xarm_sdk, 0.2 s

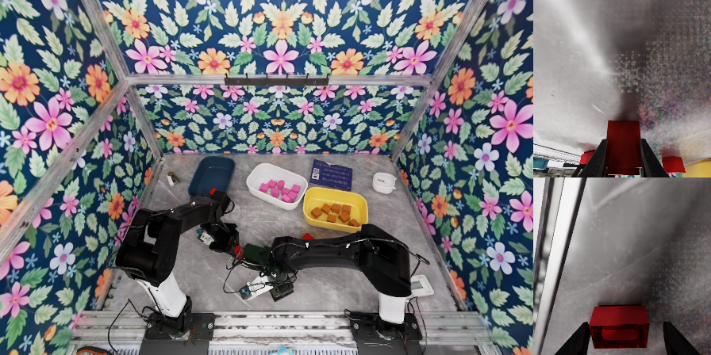R 112 22 31, 1 3 -100, 90 43 2, 66. L 234 163 33, -14 -38 -91, 94 -33 -1, 31. Camera -152 50 875, 65 0 -76, 0 -100 0
right.set_servo_cartesian([112.5, 21.6, 30.7, 178.6, -1.2, 115.3])
right.set_gripper_position(588)
left.set_servo_cartesian([234.2, 163.2, 33.4, -179.4, 24.0, 71.0])
left.set_gripper_position(278)

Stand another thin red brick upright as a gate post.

right.set_servo_cartesian([110.2, 16.0, 20.9, 179.7, -0.1, 115.8])
right.set_gripper_position(585)
left.set_servo_cartesian([233.5, 162.6, 31.9, -180.1, 23.8, 71.3])
left.set_gripper_position(0)
